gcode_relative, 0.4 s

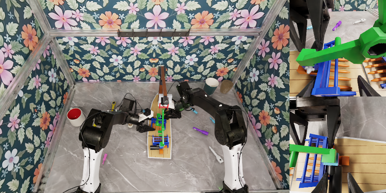R 421 -52 76, -3 67 -74, 100 -5 -8, 33. L 374 19 54, -9 -93 -34, -100 9 1, 66. Camera -107 72 900, 63 -1 -78, -1 -100 0

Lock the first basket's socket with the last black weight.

T1 G91 G1 X0.2 Y-5.2 Z7.8 A0.2 B0.1 C0.0 S33.0
T2 G91 G1 X-2.5 Y4.6 Z4.1 A0.0 B0.0 C0.0 S66.6
